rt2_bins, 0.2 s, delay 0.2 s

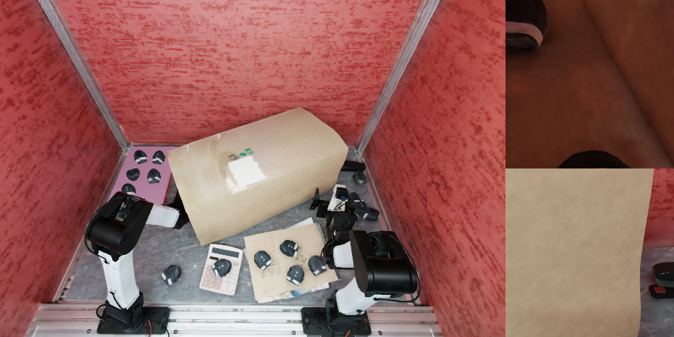R 375 -333 142, 99 -13 -5, -13 -99 -2, 91. L 346 31 56, 17 -91 -37, -98 -20 3, 55. Camera -122 -45 878, 64 -1 -77, 0 -100 1

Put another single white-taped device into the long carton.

0 128 128 128 128 128 128 0 129 122 123 132 128 126 213
